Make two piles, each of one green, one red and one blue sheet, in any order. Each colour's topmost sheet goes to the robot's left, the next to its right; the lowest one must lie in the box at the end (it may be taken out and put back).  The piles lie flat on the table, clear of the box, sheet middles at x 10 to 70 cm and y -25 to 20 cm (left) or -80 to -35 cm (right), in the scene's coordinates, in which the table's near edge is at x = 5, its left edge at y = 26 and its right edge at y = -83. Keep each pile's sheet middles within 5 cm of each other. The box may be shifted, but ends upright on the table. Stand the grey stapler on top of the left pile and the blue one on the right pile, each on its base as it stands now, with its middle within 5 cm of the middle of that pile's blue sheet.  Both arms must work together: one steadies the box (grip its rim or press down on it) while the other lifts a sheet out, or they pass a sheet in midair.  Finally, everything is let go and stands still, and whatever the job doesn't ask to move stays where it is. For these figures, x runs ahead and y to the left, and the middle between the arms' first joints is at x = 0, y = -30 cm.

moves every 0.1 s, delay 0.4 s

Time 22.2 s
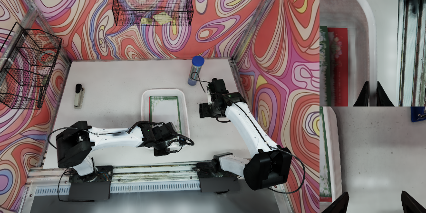C561 R565692346498596526600501506074 L514710306537593504508501400010

R500500500500500500474 L505491524515498498537
L505492524516498498517
L505492524515498499500
L505492522514498499500
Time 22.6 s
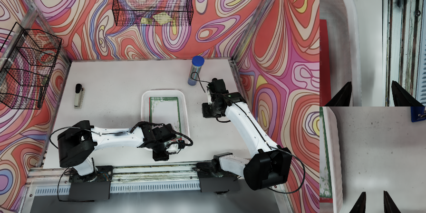C561 R565692346498596526600501506004 L513713300535593490507487401074

L504492519512498499500
L501494515509498499500
L499486510507498500500
L499476507504499500500
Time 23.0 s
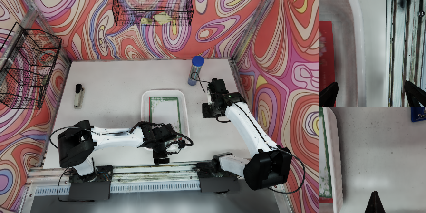C561 R565692346498596526600501506000 L514712302536593495507492401090

L499465503
L497459501
L491464510497491504500
L485471520493482507500
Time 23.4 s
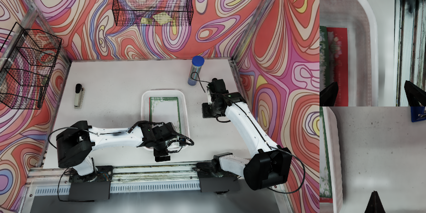C561 R565692346498596526600501506000 L515708306537593503508500400090

L481489534488469509500
L478502545484459511500
L479515549481454511500
L481522549479452512500
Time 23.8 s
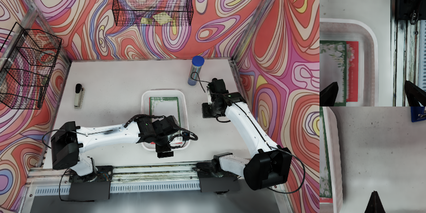C561 R565692346498596526600501506000 L517693309541591505511501401090

R491501496 L482521548479451511500
R481502491 L484517547479450509500
R464504484 L484518546480450508500
R455506479 L483521545479450508500
